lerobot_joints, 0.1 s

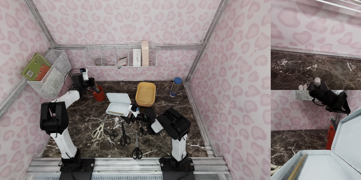R joints 36 110 32 80 -32 -4, 303 21 158, 38 93 1, 92 -38 9, 86. L joints 3 111 79 8 11 -12, 574 295 198, 89 -16 -42, -4 -96 27, 5. Camera -113 -59 885, 64 1 -77, 0 -100 -1
{"right_j1.pos": 35.6, "right_j2.pos": 109.9, "right_j3.pos": 32.0, "right_j4.pos": 79.9, "right_j5.pos": -31.8, "right_j6.pos": -4.1, "right_grip.pos": 96, "left_j1.pos": 3.1, "left_j2.pos": 110.7, "left_j3.pos": 78.9, "left_j4.pos": 7.7, "left_j5.pos": 10.8, "left_j6.pos": -12.0, "left_grip.pos": 5}

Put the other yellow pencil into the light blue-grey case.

{"right_j1.pos": 35.6, "right_j2.pos": 109.9, "right_j3.pos": 32.0, "right_j4.pos": 79.9, "right_j5.pos": -31.8, "right_j6.pos": -4.1, "right_grip.pos": 81, "left_j1.pos": 3.3, "left_j2.pos": 110.6, "left_j3.pos": 80.6, "left_j4.pos": 6.2, "left_j5.pos": 11.0, "left_j6.pos": -11.9, "left_grip.pos": 0}
